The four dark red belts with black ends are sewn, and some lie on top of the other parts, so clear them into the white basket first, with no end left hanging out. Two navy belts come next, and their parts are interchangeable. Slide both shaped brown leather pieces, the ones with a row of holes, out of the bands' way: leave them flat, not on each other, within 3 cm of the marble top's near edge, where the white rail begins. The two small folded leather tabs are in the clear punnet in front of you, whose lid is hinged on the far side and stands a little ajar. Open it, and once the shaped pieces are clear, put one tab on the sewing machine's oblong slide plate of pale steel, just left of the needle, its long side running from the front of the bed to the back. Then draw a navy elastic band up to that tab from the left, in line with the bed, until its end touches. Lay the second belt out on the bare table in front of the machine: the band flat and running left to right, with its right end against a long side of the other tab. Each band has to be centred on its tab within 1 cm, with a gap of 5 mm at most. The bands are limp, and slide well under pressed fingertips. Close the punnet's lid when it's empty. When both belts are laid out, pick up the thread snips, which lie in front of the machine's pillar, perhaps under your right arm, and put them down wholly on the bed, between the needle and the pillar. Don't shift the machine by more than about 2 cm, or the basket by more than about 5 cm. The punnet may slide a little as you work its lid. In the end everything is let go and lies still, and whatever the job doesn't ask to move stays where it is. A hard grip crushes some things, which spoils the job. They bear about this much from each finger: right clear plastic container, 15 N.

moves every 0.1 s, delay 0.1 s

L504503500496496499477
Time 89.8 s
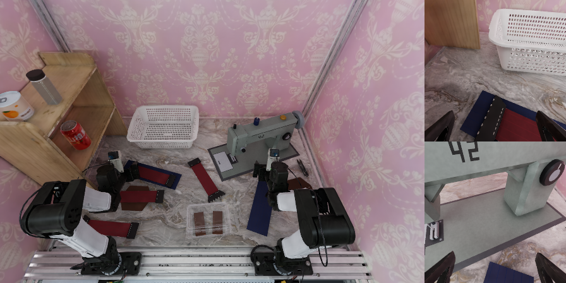C551 R564694375505541591600500494095 L404698376492538592599496510095

L507507499491492498477
L510509499487488495487
L508506501485483494500
L505507500484480493500
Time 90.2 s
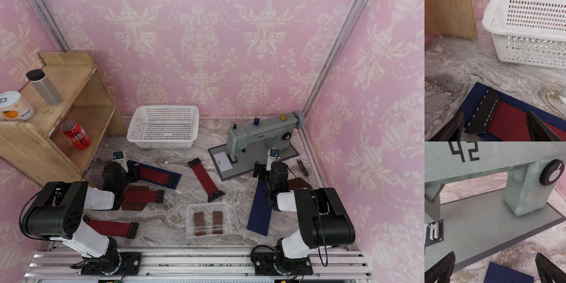C551 R564694375505541591600500494095 L409701375489548587599494516073

L504511496481478492500
L502514492480477491500
L501514490480476491500
L502514489480477490500
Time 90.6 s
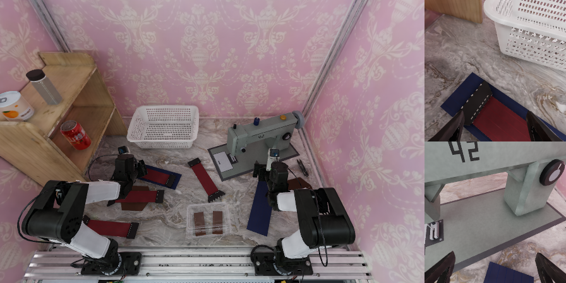C551 R564694375505541591600500494095 L413702377480562576594490533073

L503516488479477490500
L504516486479477490500
L505514485479477490500
L505510485479477490500
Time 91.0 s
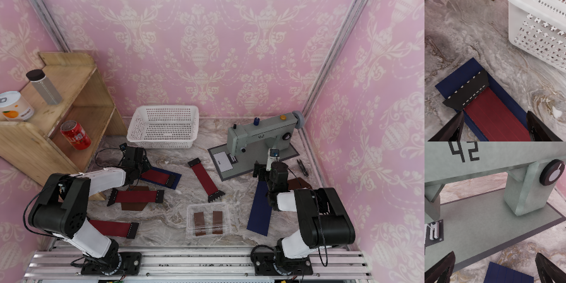C551 R564694375505541591600500494095 L417703377475578557583486554073

L505507485479477490500
L506505484479478489500
L508504482479479489500
L511503481478480488500
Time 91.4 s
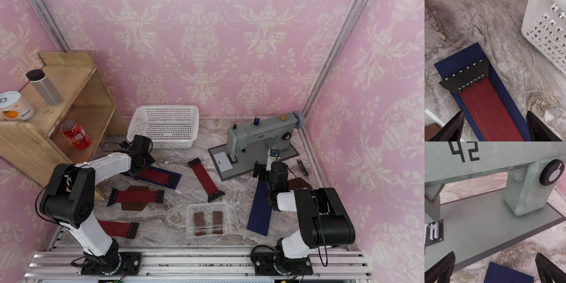C551 R564694375505541591600500494095 L419703377475587542570487570073

L512501481478480487500
L513499480478480487500
L513498479478480486500
L513498479478481486500
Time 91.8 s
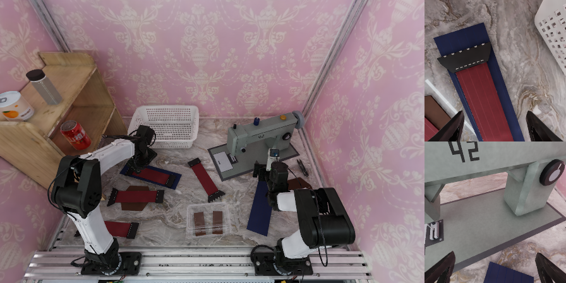C551 R564694375505541591600500494095 L424700378482595525555489582073

L513498479478481485500
L512497479479481484500
L512496479479481484500
L508498480483486489500
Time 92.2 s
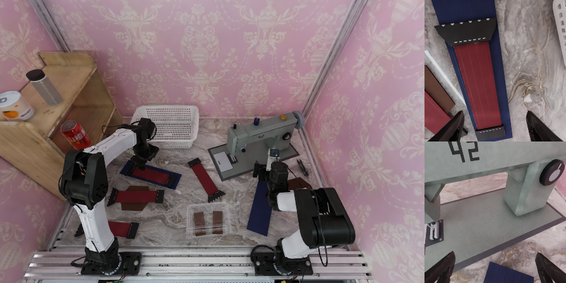C551 R564694375505541591600500494095 L429698377496600508538494592073

L505500482487491493500
L501502482490495497500
L499502486492496499500
L497502489493497500500
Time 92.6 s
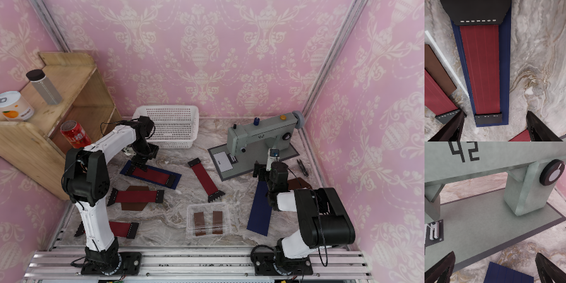C551 R564694375505541591600500494095 L431698375501600503534496594073

L497502490493497501500
L497501492495498501500
L498501495496499501500
L498500497
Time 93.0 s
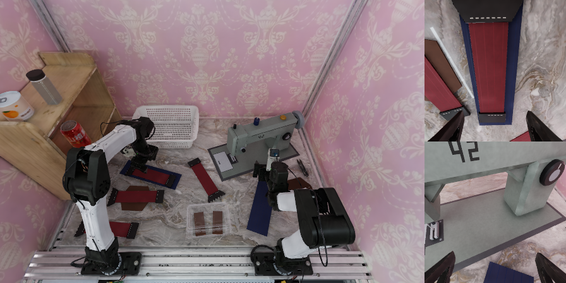C551 R564694375505541591600500494095 L430698373500600498532501595073

hold
hold
hold
hold
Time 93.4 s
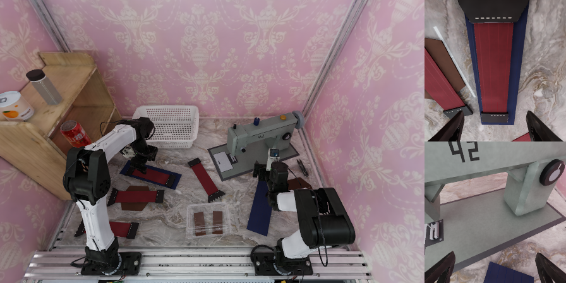C551 R564694375505541591600500494095 L430698372500600497532503595073

hold
L498515500
L497527499
L496531498
L497533499
L498528503502500500500
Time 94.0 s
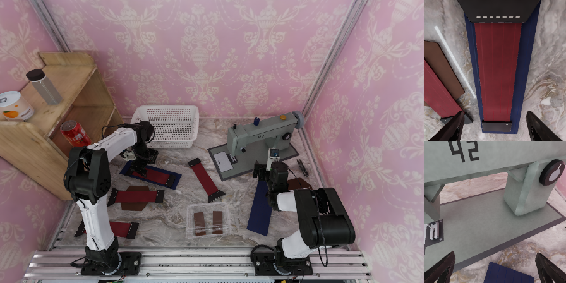C551 R564694375505541591600500494095 L429706371500600495531504595073

L499524503
L499522502
L499519501
L499517501
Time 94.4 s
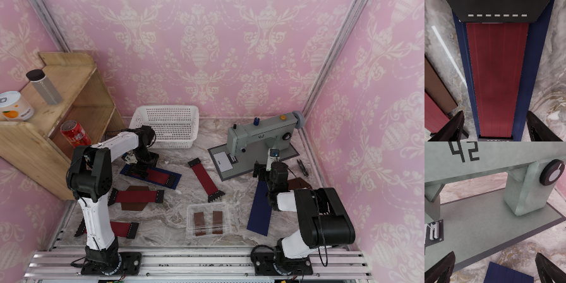C551 R564694375505541591600500494095 L429711372500600497531503595073

L499515500
L499514499
L499514498
L499514498
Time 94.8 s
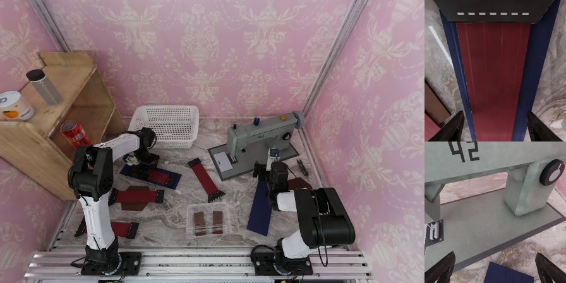C551 R564694375505541591600500494095 L429714372500600498531502595073

L499512498
L499509497
L499507497
L499506496
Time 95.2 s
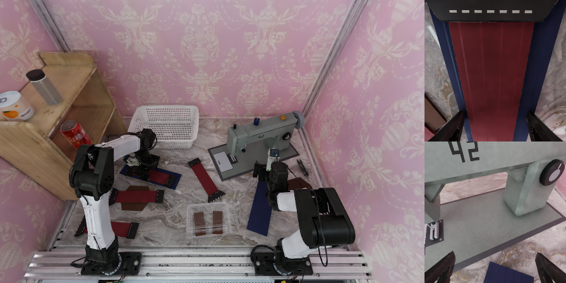C551 R564694375505541591600500494095 L429715373500600498531502595072

L499505496
L499505496
L499504497
L499504497
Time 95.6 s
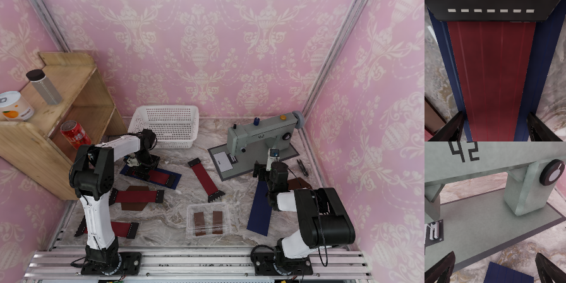C551 R564694375505541591600500494095 L429716373500600498531502595072

L499504497
L499503497
L499503497
L499503497
L499503497
L499503497
L499503497
L499503497
L499503497499500500495
L499503497499500500495
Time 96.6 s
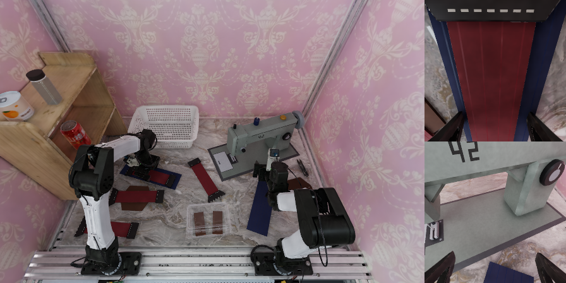C551 R564694375505541591600500494095 L429716373500600499531501595071

L499503496499500500491
L499503496499500501491
L499503496499500501491
L499503497499500500491
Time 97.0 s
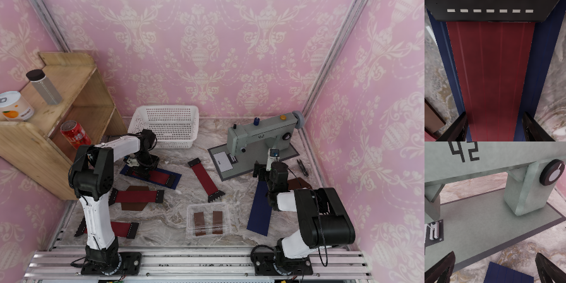C551 R564694375505541591600500494095 L429716373500600499531501595060

L499503497499500500491
L499503497499500500491
L499503498499500500491
L499503498499500500495
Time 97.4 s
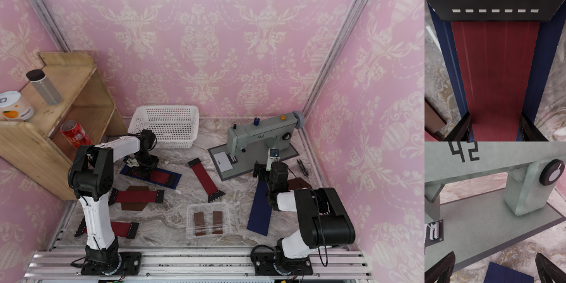C551 R564694375505541591600500494095 L429716372500600499531501595053

L499503498499500500495
L499503497499500500495
L499503498499500500506
L499503498
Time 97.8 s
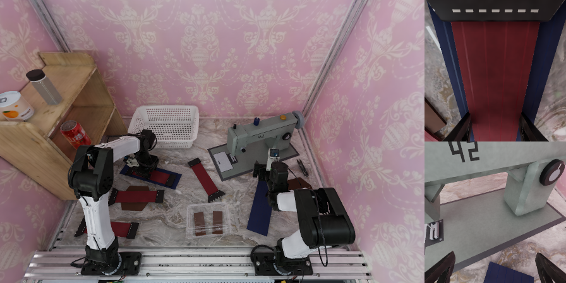C551 R564694375505541591600500494095 L429716372500600499531501595053

L499503498
L499503498
L499503498
L499503498
L499503497
L499503498
L499503498
L499503498
L499503498
L499503497
L499485497
L499467498
L499447498499504503500
L500428502502507504500
L501419508508513508500
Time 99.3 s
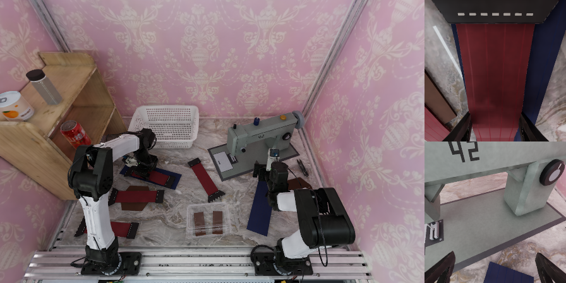C551 R564694375505541591600500494095 L428710372499600495532505595053

L501418507510518510500
L504422506510522513500
L504426508510523513500
L503429511512523514500
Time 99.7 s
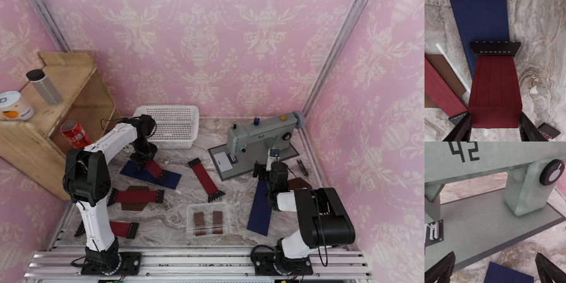C551 R564694375505541591600500494095 L430691375490599505548501587053

L501429513513523513500
L502430517514524513500
L503431521515524512500
L504436525516524512500
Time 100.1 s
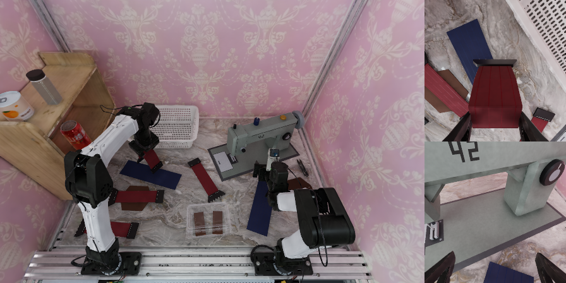C551 R564694375505541591600500494095 L432673382481596521569497572053

L504444527516524512500
L505454532515524511500
L506460538516524511500
L508468546516524510500
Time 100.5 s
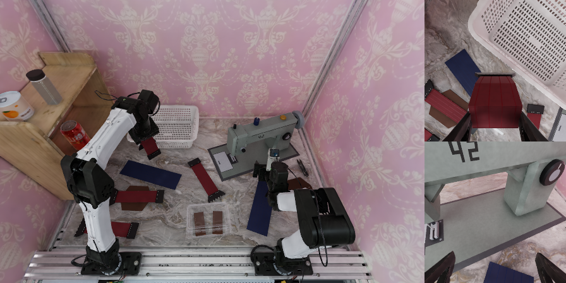C551 R564694375505541591600500494095 L432663388480592534582497557053

L510472552517523509500
L509475546516519506500
L509477547516517505500
L508479549516517504500
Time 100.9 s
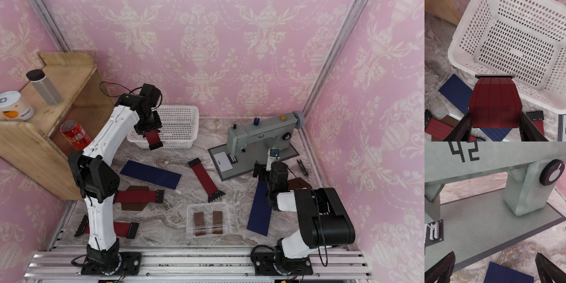C551 R564694375505541591600500494095 L435663399482587545592500539053

L509479553517516502500
L511485554517517501500
L514489554517517500500
L516491555517518500500
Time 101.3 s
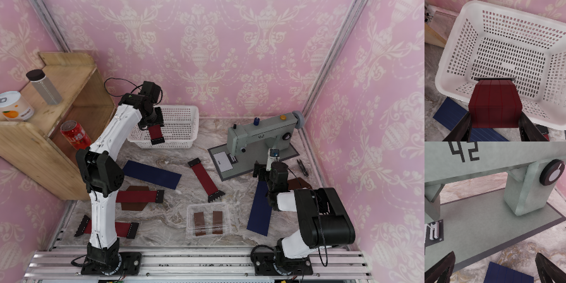C551 R564694375505541591600500494095 L436666412486583553597501525053

L515485545516514499500
L516490538515514499500
L518495534515515498500
L520504535514516498500
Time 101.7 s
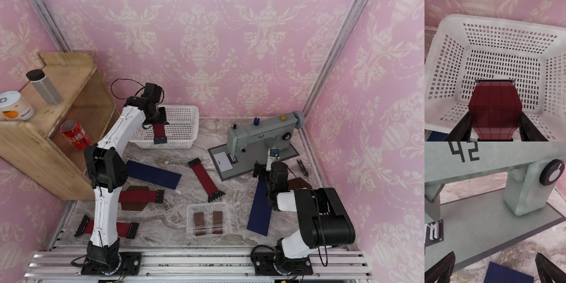C551 R564694375505541591600500494095 L439673422493580559599501510053

L517501529512512498500
L517504525511512498500
L517510520510513499500
L518518517508515499500
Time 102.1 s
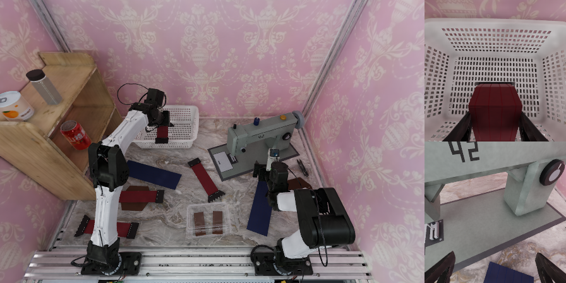C551 R564694375505541591600500494095 L442682425498580560600501501053

L516518522509513498500
L514515529510510497500
L512513531510507497500
L510511529510505497500
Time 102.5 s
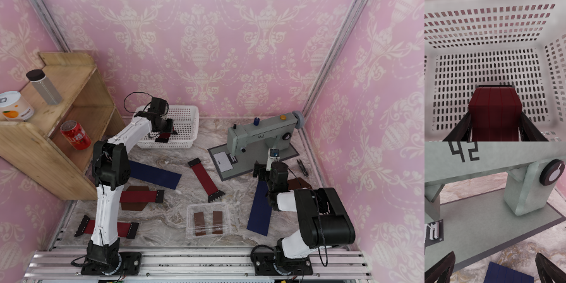C551 R564694375505541591600500494095 L444695427503581559600502492053

L510505527510504497500
L509497526510503497500
L508493524510502497500
L508490523510502497500
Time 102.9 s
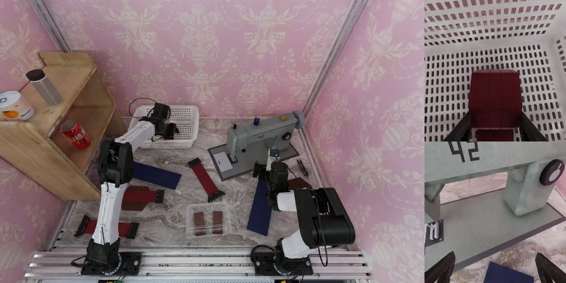C551 R564694375505541591600500494095 L444704430504581559599502490053

L508484523510502497500
L508483522510502497500
L508484521509502497500
L507484520509501497500
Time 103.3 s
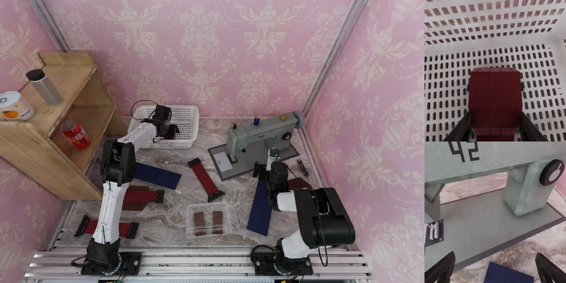C551 R564694375505541591600500494095 L445707432504580559599502490053

L507484520509501497500
L507481519509501497500
L507478519509501497500
L507476518510501496500
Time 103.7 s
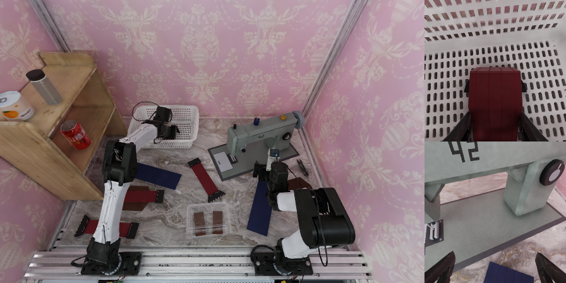C551 R564694375505541591600500494095 L445710432504581559599502490053

L506475518510501497500
L506475517509501497500
L506476516509501497500
L506478514508501497500
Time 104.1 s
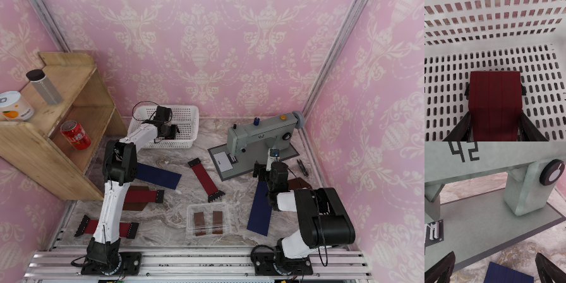C551 R564694375505541591600500494095 L445707434505579562599502490053

L504485510506501498500
L503491505503501499500
L502494502
L501496501
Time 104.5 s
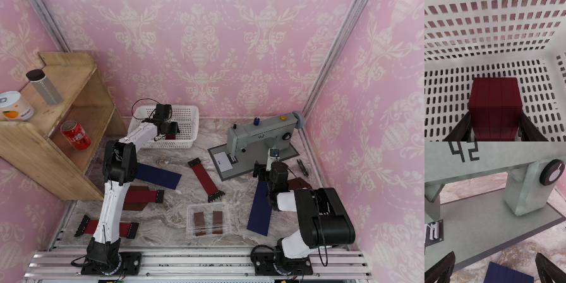C551 R564694375505541591600500494095 L446704437506575566599501489053

hold
hold
hold
L500499499500500500529
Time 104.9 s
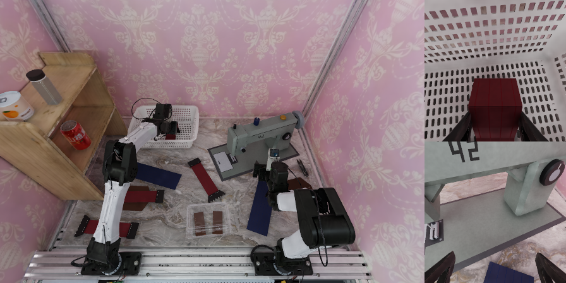C551 R564694375505541591600500494095 L446704437507575566599501489053

L500499499500500500529
L500499499500500500518
hold
hold
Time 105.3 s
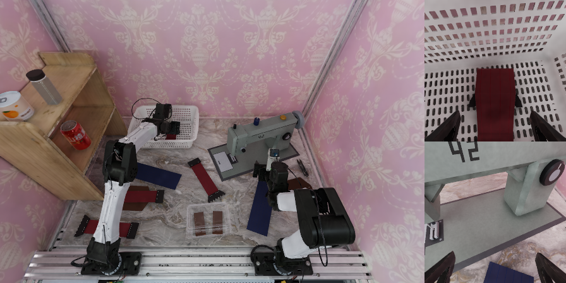C551 R564694375505541591600500494095 L446704437507575566599501489081

hold
L499484490
L498469481
L498456472498498500500
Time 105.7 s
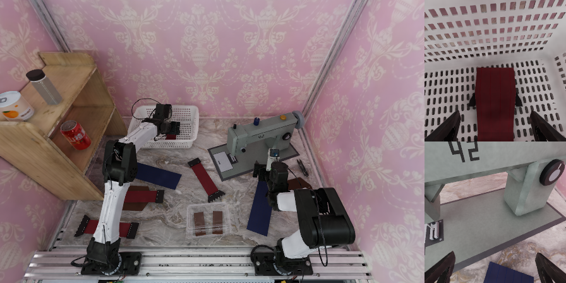C551 R564694375505541591600500494095 L446704435506576564599501489081

L501441470498496499500
L509448466494493499500
L517468459489490500500
L523485455485488501500
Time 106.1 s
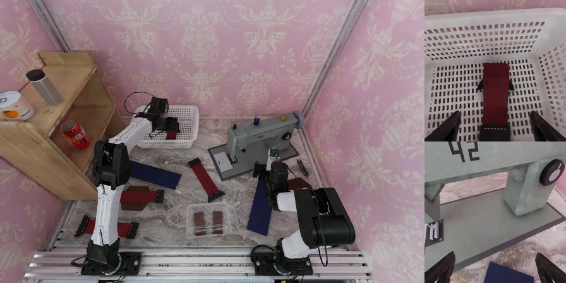C551 R564694375505541591600500494095 L447688428505577564600499493081

L524494452484487501500
L521493451484486501500
L517491452485485500500
L508488464490487501500
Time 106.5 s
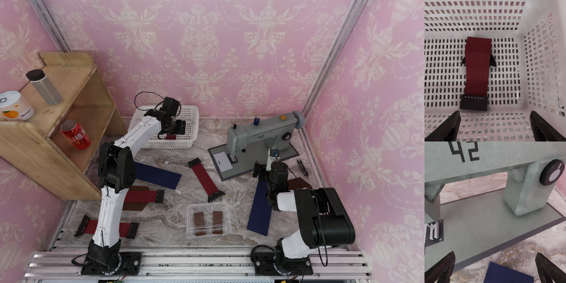C551 R564694375505541591600500494095 L458688415500586551600499501081

L509491464490487500500
L511493461489487500500
L516492457487486500500
L512491465490489500500
